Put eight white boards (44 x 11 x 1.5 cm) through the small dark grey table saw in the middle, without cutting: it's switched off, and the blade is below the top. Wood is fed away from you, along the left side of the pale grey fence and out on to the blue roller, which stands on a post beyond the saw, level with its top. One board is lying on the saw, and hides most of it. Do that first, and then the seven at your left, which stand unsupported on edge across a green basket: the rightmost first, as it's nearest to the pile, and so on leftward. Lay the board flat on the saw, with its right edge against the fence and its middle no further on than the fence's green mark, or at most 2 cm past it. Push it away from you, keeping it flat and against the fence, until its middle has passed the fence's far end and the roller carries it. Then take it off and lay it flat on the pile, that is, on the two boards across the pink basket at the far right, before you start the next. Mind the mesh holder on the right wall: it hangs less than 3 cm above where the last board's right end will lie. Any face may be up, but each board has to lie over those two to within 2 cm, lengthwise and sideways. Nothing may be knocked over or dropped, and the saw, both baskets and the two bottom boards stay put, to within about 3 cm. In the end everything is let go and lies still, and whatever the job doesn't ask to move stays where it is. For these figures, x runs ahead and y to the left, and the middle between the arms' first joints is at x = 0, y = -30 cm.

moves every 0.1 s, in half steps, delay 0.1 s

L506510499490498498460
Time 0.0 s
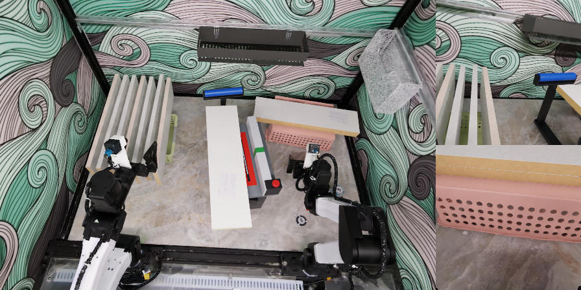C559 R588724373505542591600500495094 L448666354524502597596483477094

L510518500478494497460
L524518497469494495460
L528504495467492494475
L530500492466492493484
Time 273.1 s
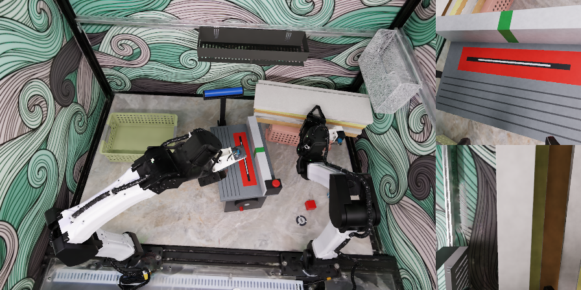C559 R597691404535499594500600501048 L509666336551572548531537412050

R502498504
R500496503
R499496502
R499496502
R499496502
hold
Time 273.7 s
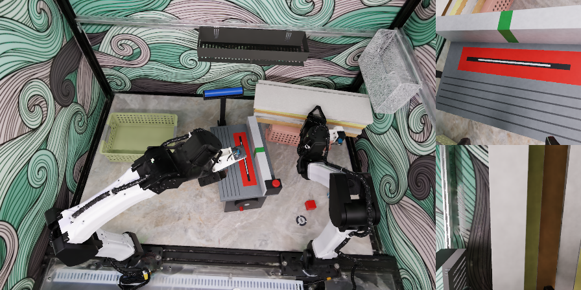C559 R598691404535500594500600501048 L509666336551572548531537412050

hold
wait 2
R490504483
R481508465
R472510446
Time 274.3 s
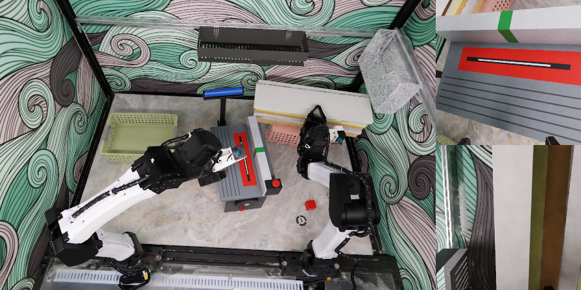C559 R597691404535500594499600501048 L509666336551572548531537412050

R466502433
R478484451507502500461
R493478468510504500461
R503482482507506500481
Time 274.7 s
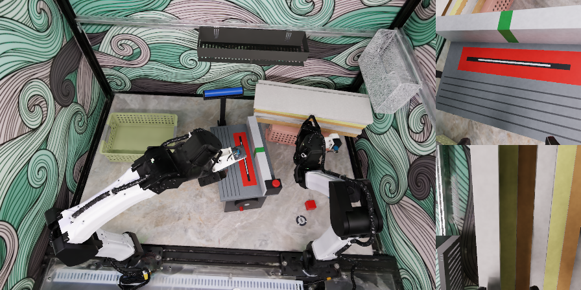C559 R593694397533502594499600498019 L509666336551572548531537412050

R504490483504506501500
R503492485
R501492484
R502496494
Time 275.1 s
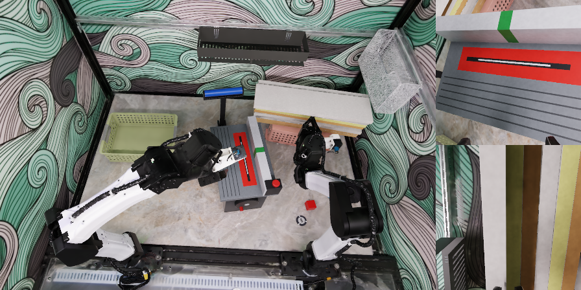C559 R593693396534501594499600499009 L509666336551572548531537412050

R503500507
R505502521
R505506531
R507506539
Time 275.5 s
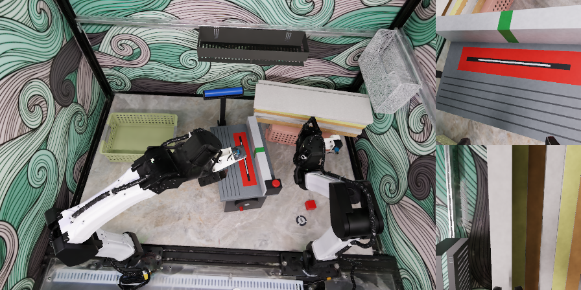C559 R593692396535499594499600501009 L509666336551572548531537412050

R506504541
R507504539
R509506540
R510508541
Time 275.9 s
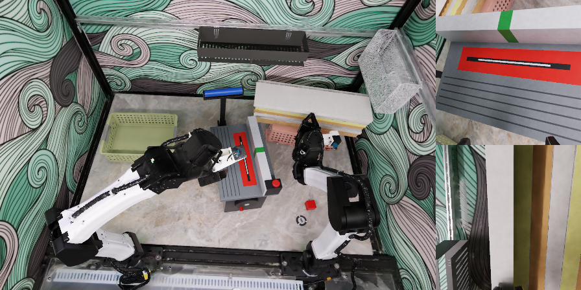C559 R593692401536498593499600502009 L509666336551572548531537412050

R510510541
R510512541
R507514542494496498500
R506516536494496498500
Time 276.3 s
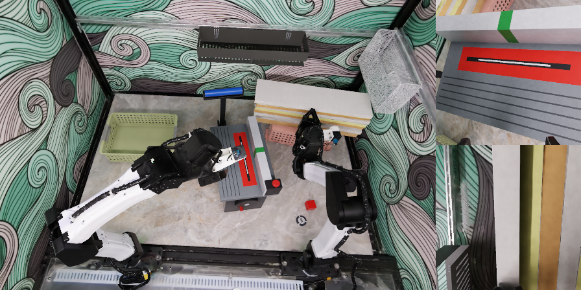C559 R595691405537497593499600503009 L509666336551572548531537412050

R504516532494496498500
R500518514494496498500
R499518502494496498500
R487506476494486498500
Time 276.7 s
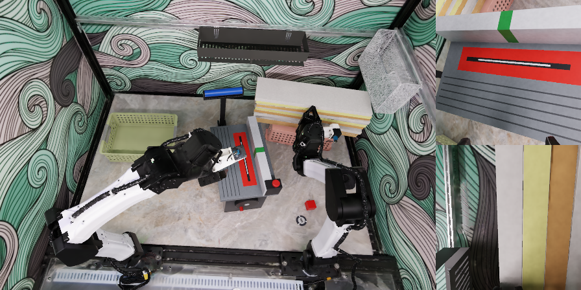C559 R595691407537497593499600504009 L509666336551572548530537412050

R480498459492476497500
R478486455497474498500
R469452454500464497540
R458442451497456498540
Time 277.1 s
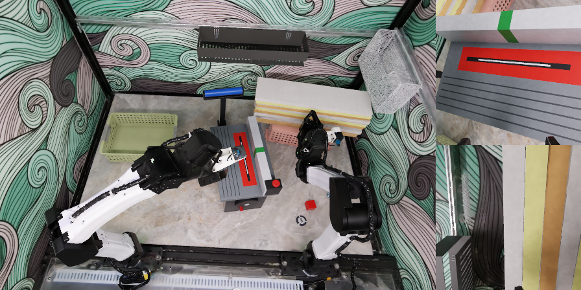C559 R593689401529497596499600503018 L509666336551572548530537412050

R464464465492462497532
R473490483492474497512
R481528503485484497506
R489548509482490497500
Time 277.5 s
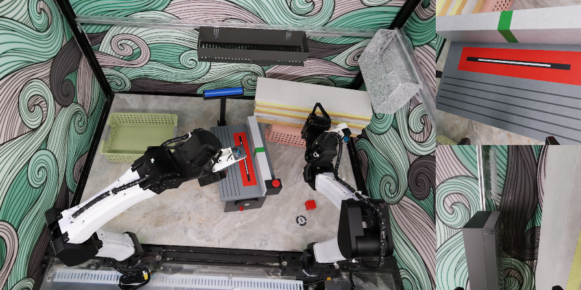C559 R589677395515492599498600508059 L509666336551572548530537412050

R493542507485492497500
R495534507488494499500
R498530506490496498500
R499522504494498498500
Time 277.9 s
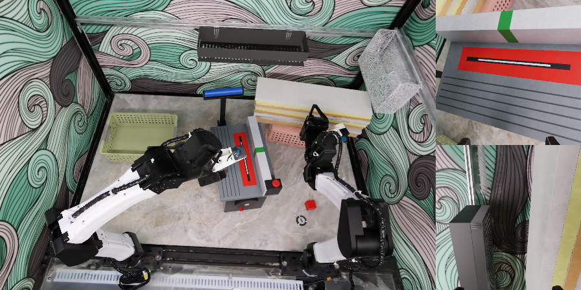C559 R588681395512497599499600503059 L509666336551572548530537412050

R500510503
hold
R503496500
R503494500
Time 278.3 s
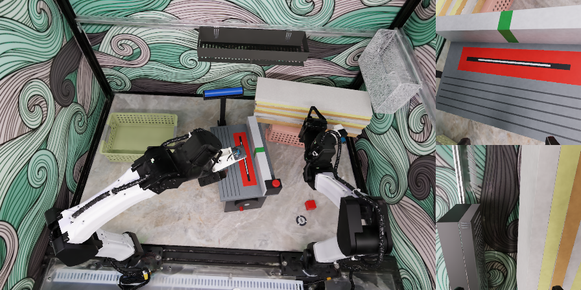C559 R588683396511500599499600500059 L509666336551572548530537412050

R503494500
R500494500
R500494500
R500494500
R500494500
R500494500
R500494500
R500496500
R500496500
hold
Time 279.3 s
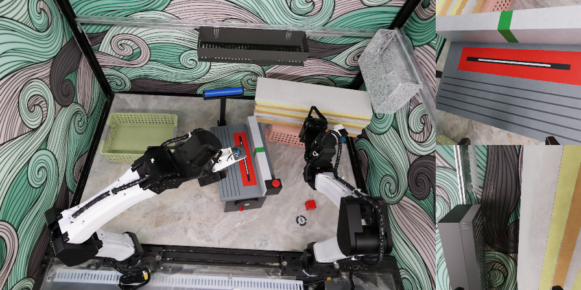C559 R588683396511499599499600501059 L509666336551572548530537412050

hold
hold
hold
hold
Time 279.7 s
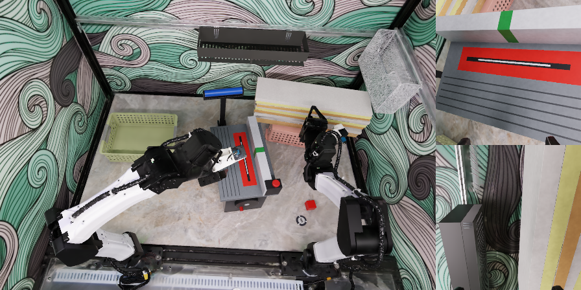C559 R588683396511499599499600501059 L509666336551572548530537412050

hold
hold
hold
hold
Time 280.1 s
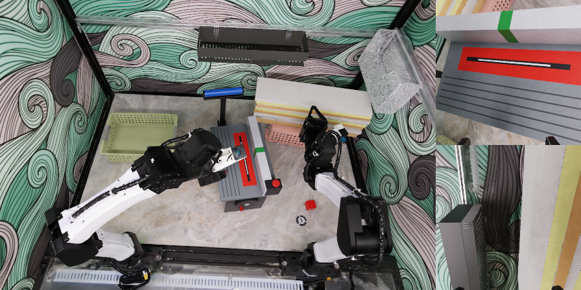C559 R588683396511499599499600501059 L509666336551572548530537412050

done
